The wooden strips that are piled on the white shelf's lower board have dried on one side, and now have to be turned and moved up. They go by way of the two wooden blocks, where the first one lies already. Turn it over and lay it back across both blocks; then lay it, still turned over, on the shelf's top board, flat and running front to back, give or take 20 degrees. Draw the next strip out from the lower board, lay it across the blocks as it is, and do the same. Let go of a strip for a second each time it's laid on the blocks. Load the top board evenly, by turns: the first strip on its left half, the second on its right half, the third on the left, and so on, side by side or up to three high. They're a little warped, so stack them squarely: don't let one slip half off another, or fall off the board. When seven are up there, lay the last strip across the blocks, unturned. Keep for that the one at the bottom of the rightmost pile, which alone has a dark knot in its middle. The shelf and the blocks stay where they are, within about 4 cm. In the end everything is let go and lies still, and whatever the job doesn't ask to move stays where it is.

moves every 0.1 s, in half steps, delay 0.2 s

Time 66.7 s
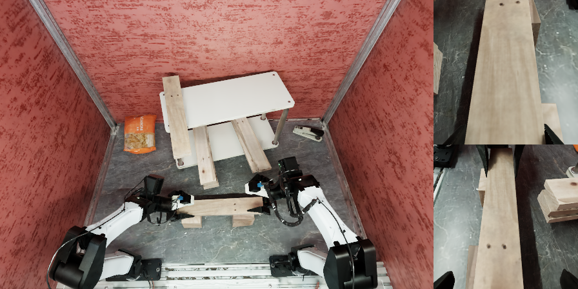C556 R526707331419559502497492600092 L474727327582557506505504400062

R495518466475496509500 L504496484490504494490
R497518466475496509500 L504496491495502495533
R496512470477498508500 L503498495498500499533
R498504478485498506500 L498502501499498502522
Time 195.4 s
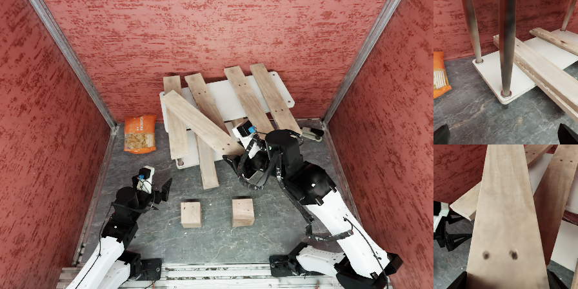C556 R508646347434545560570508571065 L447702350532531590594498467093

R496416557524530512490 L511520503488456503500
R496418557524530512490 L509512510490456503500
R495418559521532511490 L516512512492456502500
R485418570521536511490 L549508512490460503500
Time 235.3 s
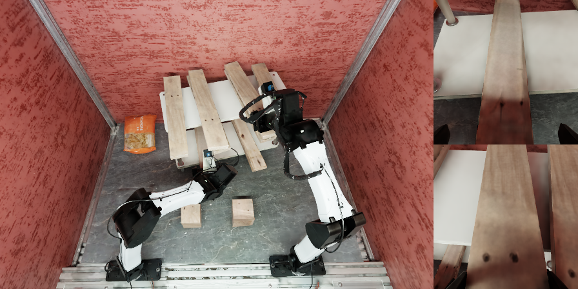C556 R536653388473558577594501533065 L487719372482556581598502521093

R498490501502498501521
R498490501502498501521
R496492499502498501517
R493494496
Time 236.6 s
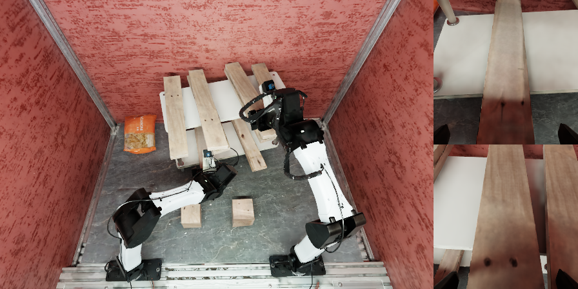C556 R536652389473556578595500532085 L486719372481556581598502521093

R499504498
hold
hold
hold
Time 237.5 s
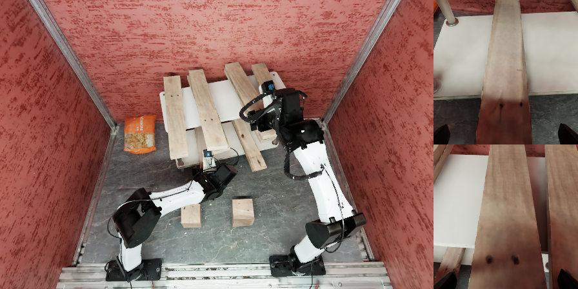C556 R536652389473557578594501533090 L487720373482555582598500521093

R526454456512500505500 L498566515498508501500
R537456445511500503500 L506534507499508498500
R551476443 L509512502499508496500
R556496444498500499500 L508510500499506498500
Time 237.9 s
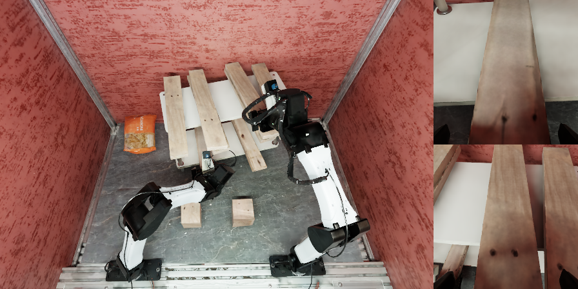C556 R539645384471552581594501533091 L485731378481554582598502522093

R556512446493498498500 L505512497498506499500
R554518446491498496500 L503514495496506501500
R553520443491496496500 L500516494496506501500
R551518441491496498500 L498512494
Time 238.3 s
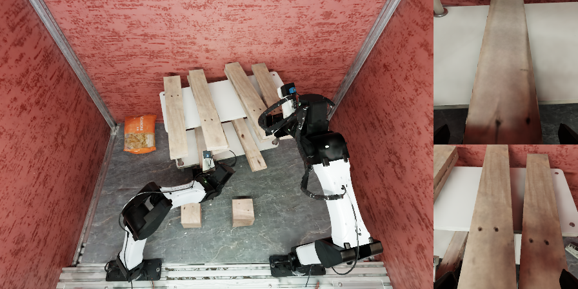C556 R549643376473551582595501531091 L486730378483553583598500520093

R549522442493494498500 L499506498498502501460
R545526443493494498500 L500500500500500500460
R540534446494492500500 L502478508509500502474
R535538451496492499500 L506460515515500502483
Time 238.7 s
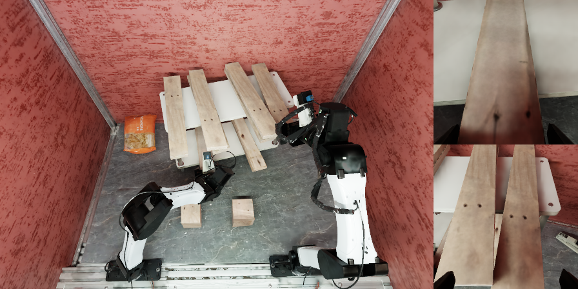C556 R559643367474552581595501530091 L485732377484554582598501519065

R527544460496490501500 L509430525528500505483
R518546468498490501500 L512402536540498504483
R510538477501490502500 L512390538546496500490
R508540483502490501500 L510370539552490501490
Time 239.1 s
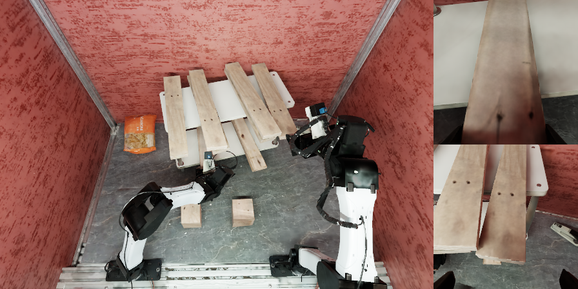C556 R565647361474553581595501530091 L486731378484553583599505515065

R509538487507492502500 L507358535556488500490
R508544492509492502500 L501368512548490495490
R505544495511492501500 L496380491539494492490
R502540499513492503500 L490396470530508490490
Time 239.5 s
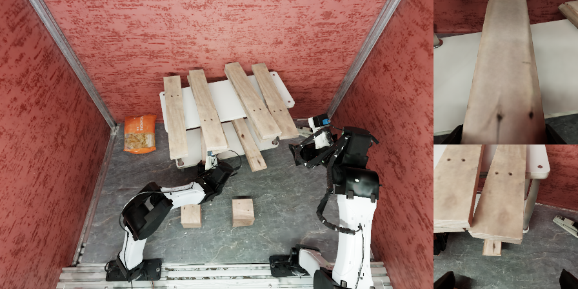C556 R568654357472554579595503532091 L488724382485541590599508513065

R501538502513494503500 L492396463526522487490
R499536504513494503500 L494394462524534481490
R498534507515494502500 L507396463521544478490
R500534506515494502500 L511400464521550476490
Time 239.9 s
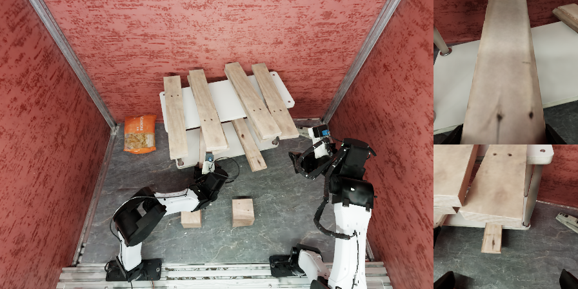C556 R569663355470551581594503533091 L484721375493539592599513502065

R500534506513494501500 L512404466519552476490
R498534509513496501500 L514406465519554476490
R498534509513496501500 L519406464519556476490
R498538507511496503500 L523406461518558475490
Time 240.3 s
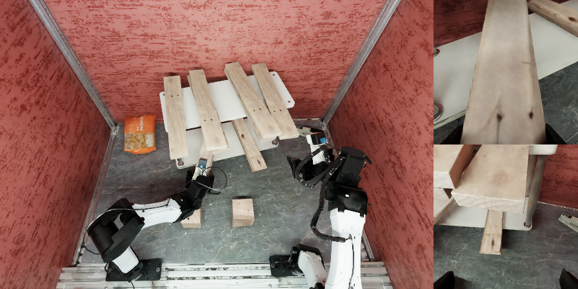C556 R569668355468548582594503535091 L481720367513543589597512480065

R498536507511496503500 L525408460518558475490
R498536507513496503500 L524410457518560475490
R500536506511496503500 L523416455519560476490
R500536506512496505500 L522424449517562479490
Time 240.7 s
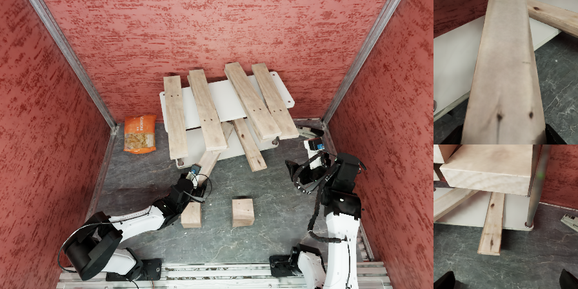C556 R569675356467544583593502536091 L479718358540546580588506453065

R500534506512496505500 L523430444516564481490
R497536505512496505500 L521434441516566483490
R497536505512498505500 L523436438516568483490
R498536507512498505500 L522442434516568483490
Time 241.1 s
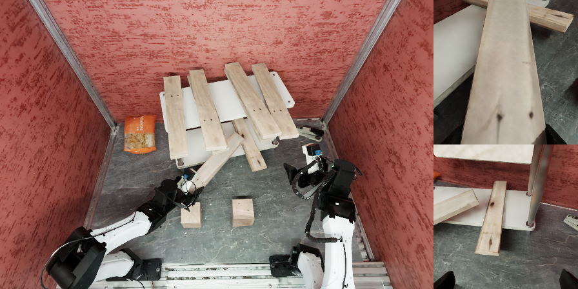C556 R569682356465541584593502537091 L477718349560547565574501432065

R498536507511498503500 L521446430516570483490
R500536506511498503500 L518452427516570483490
R500536506511498503500 L517454423516572483490
R500536506512498505500 L516458419514572484490
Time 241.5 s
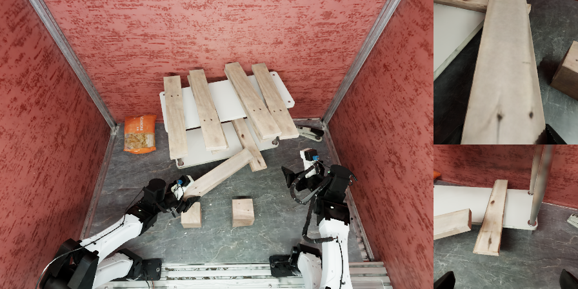C556 R568689357464538585592502538091 L475719340575548545553496416065

R500536506512498505500 L513460416514574484490
R500536506512498505500 L511464418513574486490
R500536506512496505500 L511466425513572486490
R500524506509498504500 L517458448512556484490
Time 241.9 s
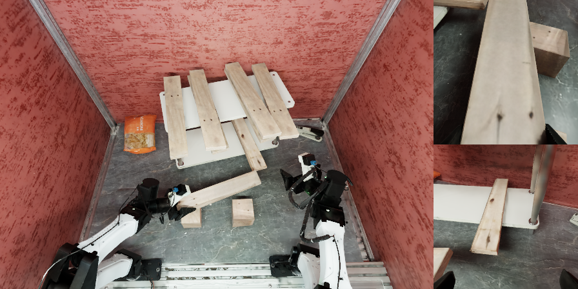C556 R568694357463535586592502539091 L473721331584549525532493406065

R499520504507498504500 L517472464511542487490
R497516503507498502500 L517482477508530492490
R497524503505498503500 L518486489507522494490
R498528501 L517484495507518494490
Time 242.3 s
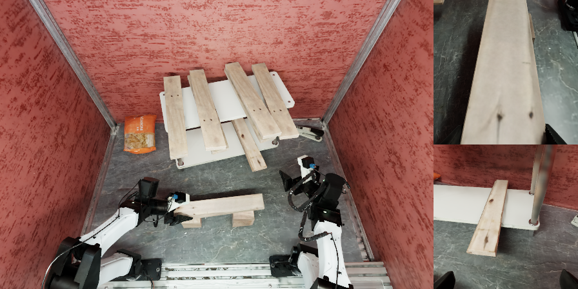C556 R569697358462530587592501540091 L473725324585552506511494401065

R498522499 L519476501508514492490
R498518499 L518476506508512492490
R498518499503498503500 L518476506508510492490
R497522497 L519478508507510494490
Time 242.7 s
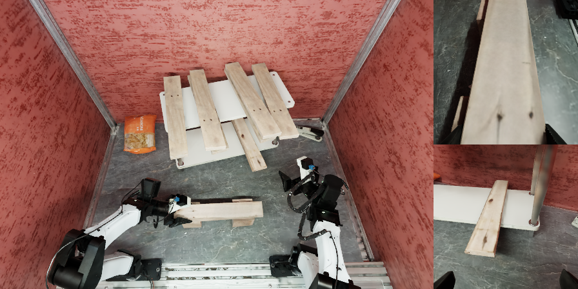C556 R569699359462529588592500540091 L472728323584555503507494400065

R497524497 L516484506505508497490
R497522497 L516490506505506497490
R499520496 L514492505503506497490
R499518496 L513490503501504498490
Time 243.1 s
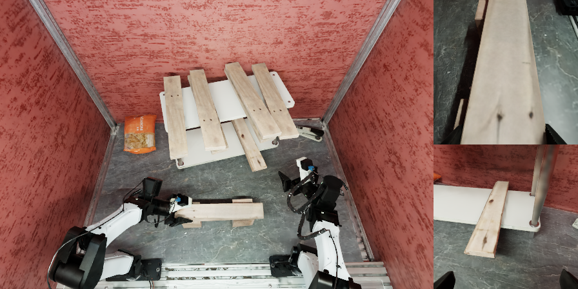C556 R568700359461528588591499540091 L473728323583555502505497400065

R499518496 L511490503
R499518496 L509490502
R498518494 L509490502
R499514496 L509490502
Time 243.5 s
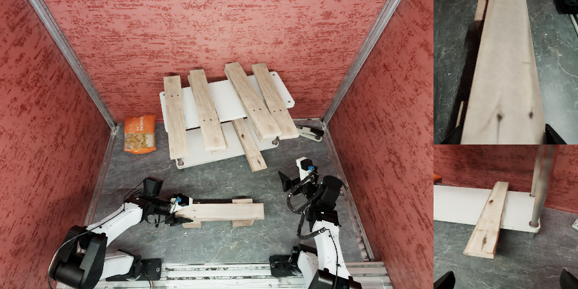C556 R568701359461528588591499541091 L473728324583555502504498400065

R499506498 L509490502
L506490500499502496529
L506490500499502496529
L504492499499502496521
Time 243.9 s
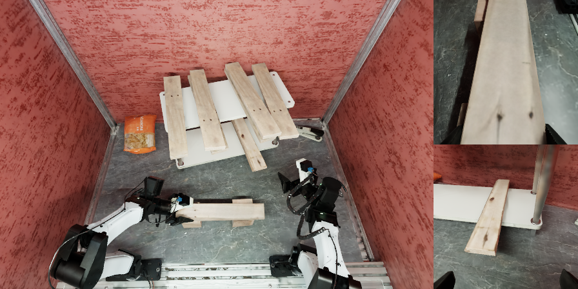C556 R568702359461528588591501541091 L474728324583556502503498400072

L501494498
L500498494
L501500496
L499500496
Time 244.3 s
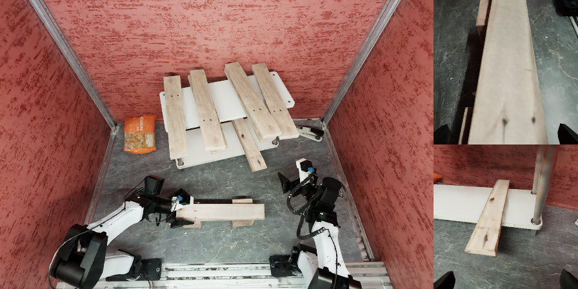C556 R568702359461528588591501541091 L475727324584555502503499400093

L499502496
L499502496
hold
hold
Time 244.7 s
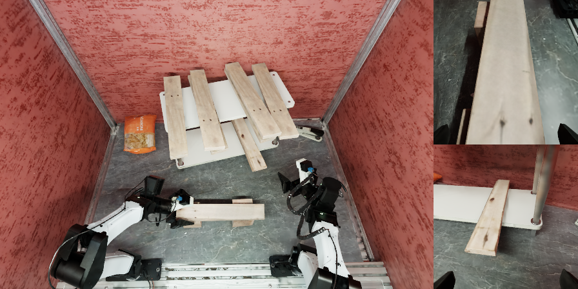C556 R568702359461528588591501541091 L475727324584554501502498400093

L506474500499500504500
L516446500500500508500
L544450501502500522500
L563472502503496536500
L550504503498492540500
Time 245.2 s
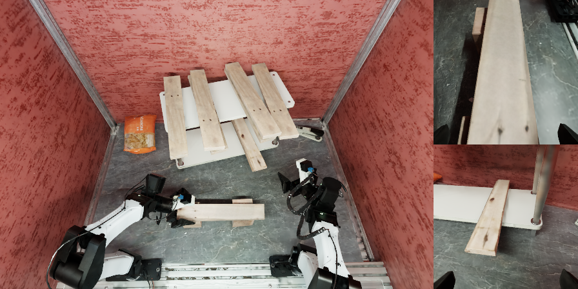C556 R568702359461528588591501541091 L479720324584555498499498400093

L545522513498486546500
L547528523499482552500
L543522522504484545500
L547524521506486546500
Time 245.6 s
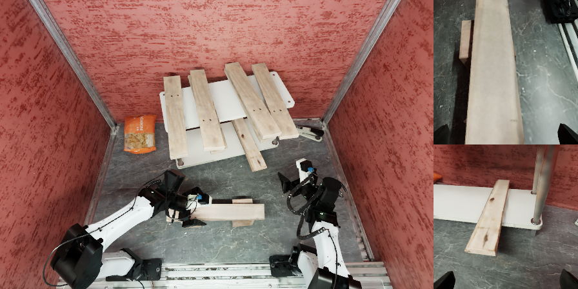C556 R568702359461528588591501541091 L491719321572569494495496400093

L545532521506484548500
L540530525507486544500
L520548520507488533500
L497566519508486523500
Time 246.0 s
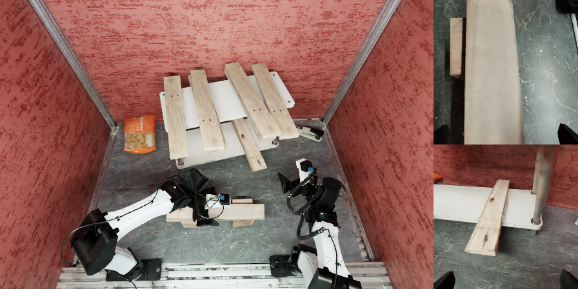C556 R568702359461528588591501541091 L503722321557582493495495400093

L487556522508486516500
L491538519509490510500
R493500498497498505500 L493516520510492506500
R486500495492496508500 L496510518509494504500
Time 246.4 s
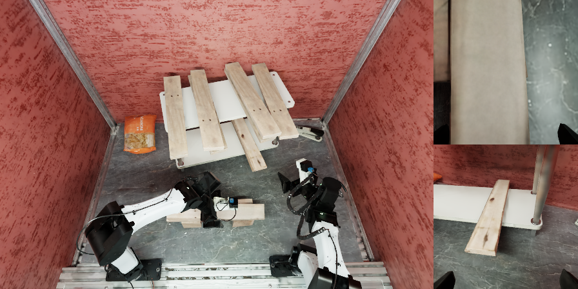C556 R568702359461528588591501541091 L502729322550586494499494400093

R473498493486494516500 L494510516509494504500
R461494492481490522500 L494510516509494504500
R450484492478488526500 L493510514507496504460
R447474493479486528500 L496506507505496503460
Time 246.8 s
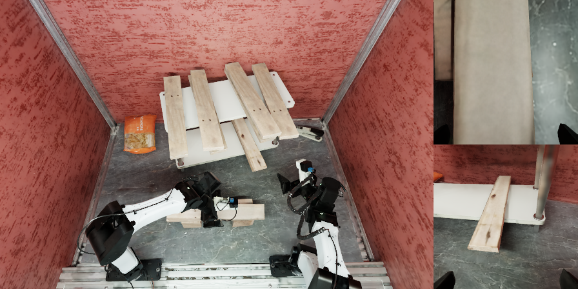C556 R566705358458532585591509541091 L502729323550587497500496400093

R444474492477486531500 L497480505502498501474
R444478490475486531500 L499456502502500501485
R443480486473484532500 L493436506515504496485
R445480486471484532500 L491418506528510490485
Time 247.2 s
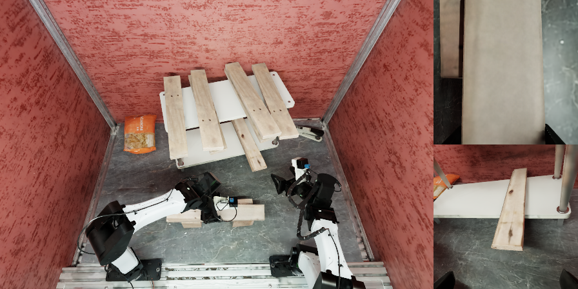C556 R560703357450535579587524544091 L502730324549587498501497400063

R444478484471484532500 L492414510540516481490
R442478482471484532500 L494420510547522475490
R441478480474484534500 L497436511551526474490
R441476479474486534500 L502442516555526473490
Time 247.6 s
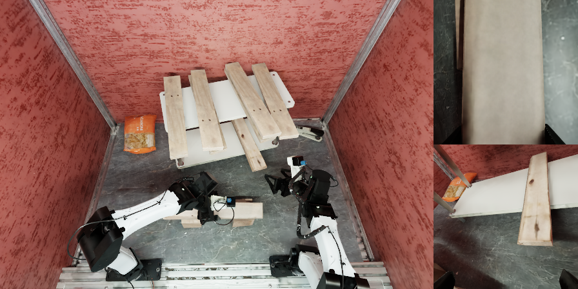C556 R551703354439537569578545545091 L498723324550586507498510400063

R442474478474486534500 L508434523558526470490
R442474476473484532500 L513424526561526465490
R444472476473484532500 L516416529563528463490
R443472474474484534500 L514414531564526462490
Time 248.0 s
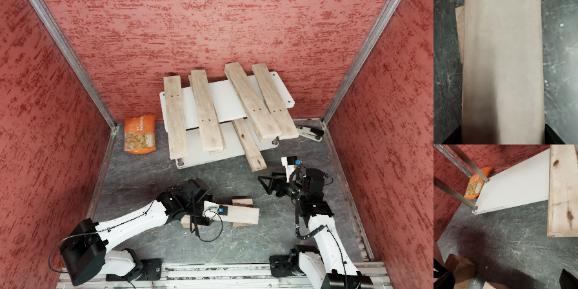C556 R543702351429536560567562541091 L495722323557581517488529405063

R443470472474484534500 L515412533564526462490
R443470472476484533500 L516410531566526462490
R442472470476484533500 L516406531566528462490
R444476467476484533500 L517402526568528459490
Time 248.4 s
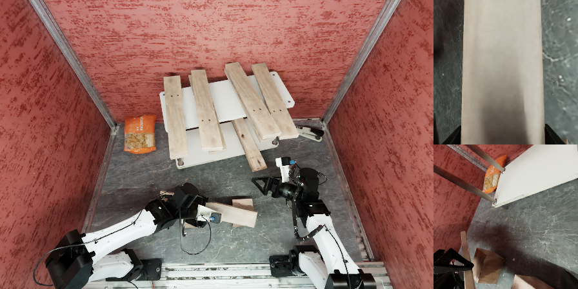C556 R535701346420533550553577534091 L493719325566570527482550416063

R445480463476484533500 L519398526568530459490
R447478462476486533500 L518394522570532459490
R447474462478486533500 L518390520572532458490
R447468462480486532500 L517386518572532458490
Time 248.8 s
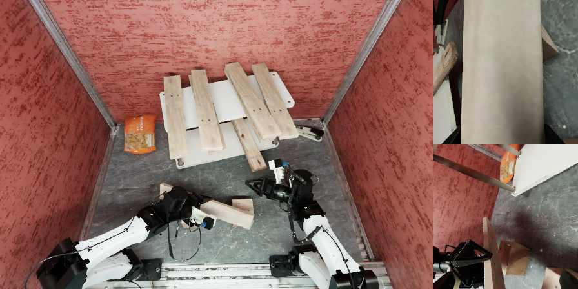C556 R527701341412527540539589524091 L491717327575557534479569430063

R446466460480486534500 L516384514574534458490
R448464460480486534500 L516380512576534457490
R450464461482488534500 L513382509574532458490
R458464468485490531500 L514386507570532461490
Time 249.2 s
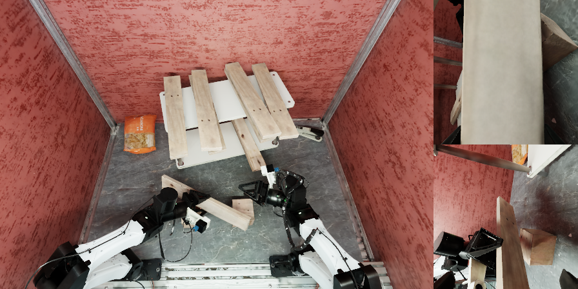C556 R519700334407519530524596512091 L489713329584541536481584449063

R465466476490492525500 L514392505563528465490
R474468486494496522500 L511402501558526468490
R477470490497498519500 L510408497554524471490
R481474492498500517500 L507414496551522474490
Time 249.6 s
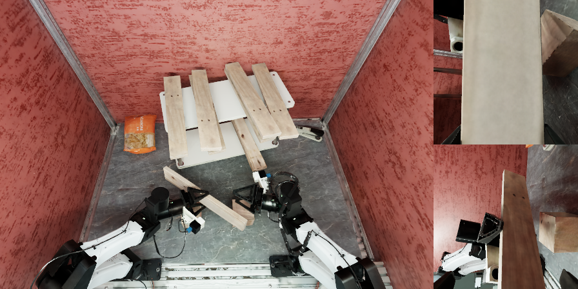C556 R513699329403512523513599503091 L489708331590527535486593466063

R481474492500500515500 L505418497548520477490
R486476495501502512500 L505422497544516478490
R486478495501502512500 L503426497542514479490
R486482495501502512500 L503430495540514479490
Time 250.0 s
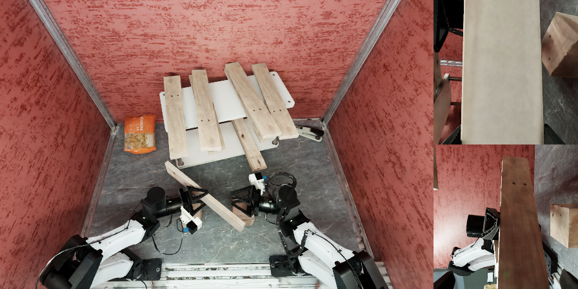C556 R510697326402506519506600498091 L489704331594516531490597479063

R489484497501502510500 L501434496537512482490
R492482500504502509500 L501436496533510485490
R495480503508504506500 L503440495529510486490
R497482505507504504500 L501444498527508487490
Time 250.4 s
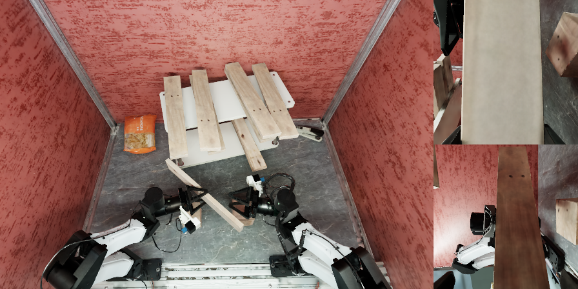C556 R509697325402504519503600494091 L489702331595511529493599486063

R497484503507502504500 L501448498526506487490
R497484503507502504500 L501450498524506489490
R497486503507502504500 L501456498520504491490
R499490502505502503500 L502464499516504492490
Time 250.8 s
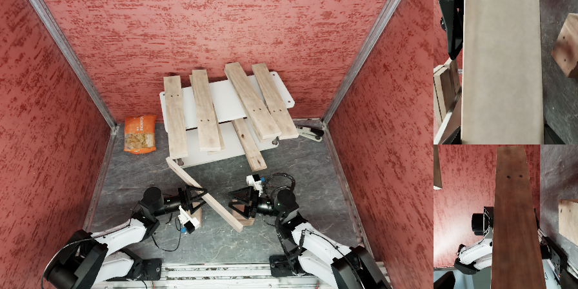C556 R508697325402503519502600495091 L489700331596508528495599489063

R501494502 L501468502513502494490
L501476502509500496490
L501484504
L501488504
